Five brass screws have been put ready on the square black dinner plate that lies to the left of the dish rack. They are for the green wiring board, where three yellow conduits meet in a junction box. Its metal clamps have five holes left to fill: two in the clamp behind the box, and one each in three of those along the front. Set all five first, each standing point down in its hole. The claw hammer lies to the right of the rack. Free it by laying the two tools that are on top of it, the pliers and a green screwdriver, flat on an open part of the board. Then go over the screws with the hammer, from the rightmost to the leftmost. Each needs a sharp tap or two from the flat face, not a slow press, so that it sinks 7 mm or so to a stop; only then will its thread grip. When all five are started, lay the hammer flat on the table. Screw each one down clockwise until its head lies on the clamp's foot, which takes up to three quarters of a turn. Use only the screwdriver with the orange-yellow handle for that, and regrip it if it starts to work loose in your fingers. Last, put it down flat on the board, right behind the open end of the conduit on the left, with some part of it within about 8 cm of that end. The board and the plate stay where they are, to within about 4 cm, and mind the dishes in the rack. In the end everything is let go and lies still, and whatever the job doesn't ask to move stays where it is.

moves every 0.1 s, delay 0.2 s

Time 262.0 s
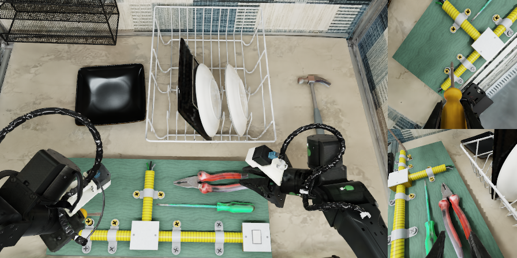C566 R532685304420554526535508593030 L445664276512598518579501439024

L487510494488426488490
L489512497486426489490
L491514499485426490490
L493515501484431492490
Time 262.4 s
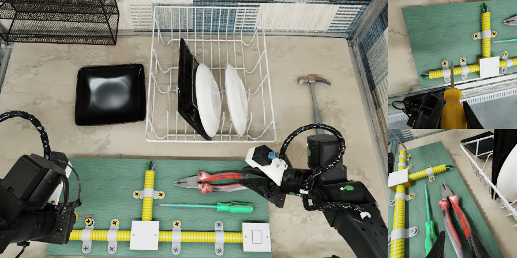C566 R532685304420554526535508593030 L441664275512597519598485515024

L496516502484436494490
L498515501487455497490
L499513499490472499490
L499510497494485499490
